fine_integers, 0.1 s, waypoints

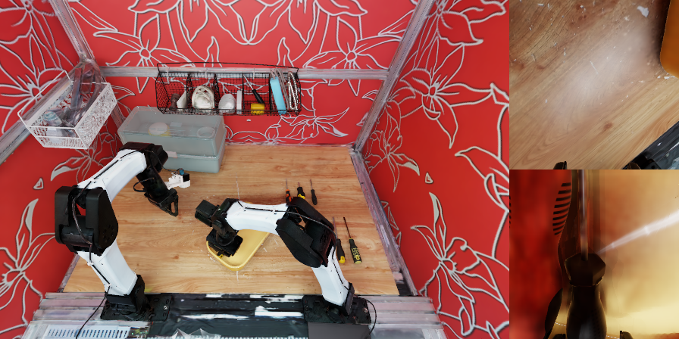R 175 58 31, -7 16 -98, -46 -88 -11, 31. L 272 234 135, -21 -27 -94, -55 -76 34, 35. Camera -158 -47 850, 66 0 -75, 1 -100 1
17509,5799,3107,-29157,7043,1609,3098,27235,23370,13476,26691,-8674,-1720,3517

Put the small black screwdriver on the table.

17503,5994,1691,-29233,7127,1651,3050,27251,23382,13469,26743,-8599,-1723,3496
